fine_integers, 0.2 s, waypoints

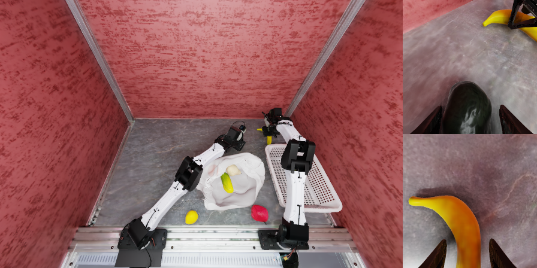R 592 -406 28, 41 -21 -89, 4 -97 24, 47. L 529 -193 28, 59 -56 -58, -69 -72 1, 65. Camera -51 57 799, 63 0 -77, 0 -100 1
59222,-40626,2771,28434,1312,5977,4695,52893,-19288,2840,23475,-9330,11992,6539

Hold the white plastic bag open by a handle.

58990,-40542,2544,28608,1344,5829,4734,52806,-19293,2252,23481,-9353,11948,6568
